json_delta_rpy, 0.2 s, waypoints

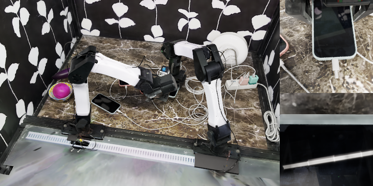R 329 -80 49, -3 -1 -100, -22 -98 2, 75. L 187 -35 137, 68 -18 -71, -26 -97 0, 34. Camera -642 -85 1025, 67 12 -74, 17 -98 -1

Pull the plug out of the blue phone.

{"right": {"position": {"x": 0.9, "y": -1.4, "z": 21.1}, "rotation": {"roll": 0.6, "pitch": -1.4, "yaw": -2.1}, "grip": 0.38}, "left": {"position": {"x": -0.1, "y": 0.5, "z": -0.2}, "rotation": {"roll": 0.2, "pitch": 0.0, "yaw": 0.0}}}
